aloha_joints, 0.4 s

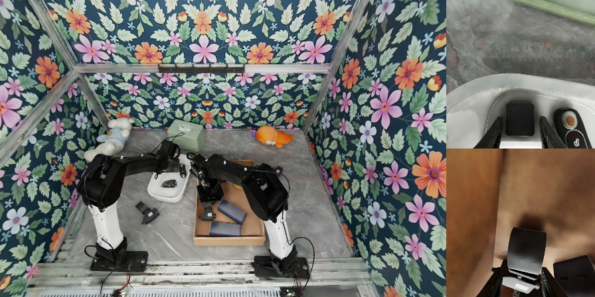R joints 46 115 85 -61 -14 28, 226 -12 46, -21 15 -97, 28 -94 -20, 42. L joints -21 111 65 -14 -12 -20, 430 185 21, 52 3 -85, 5 -100 -1, 42. Camera -157 -83 882, 64 1 -77, 3 -100 1
[-0.359, 1.937, 1.131, -0.252, -0.206, -0.342, 0.45, 0.808, 2.015, 1.477, -1.063, -0.251, 0.493, 0.45]

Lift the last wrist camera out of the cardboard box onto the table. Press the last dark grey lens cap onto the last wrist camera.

[-0.357, 1.954, 1.133, -0.234, -0.207, -0.342, 0.44, 0.813, 2.035, 1.438, -1.013, -0.249, 0.512, 0.44]
